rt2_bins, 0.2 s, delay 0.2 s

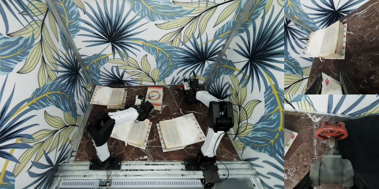R 519 -288 109, 65 9 -76, 15 -99 2, 58. L 363 163 145, 73 54 -41, 13 -70 -70, 32. Camera -140 45 879, 64 3 -77, 1 -100 -3

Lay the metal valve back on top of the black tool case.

0 131 112 126 129 128 123 207 128 128 128 128 128 128 166
